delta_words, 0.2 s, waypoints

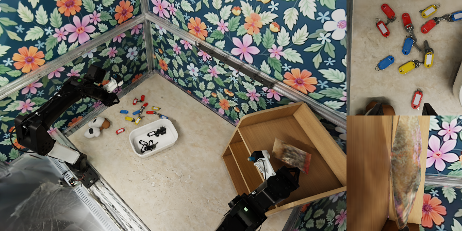R 393 631 210, 84 14 52, 11 -99 8, 0. L -292 797 629, 33 87 37, 74 0 -67, 35. Camera 1010, 0 83 56, 100 0 0

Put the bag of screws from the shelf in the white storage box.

R up 8 tipaway 1 tipright 1 L right 0 tipaway 0 close 1
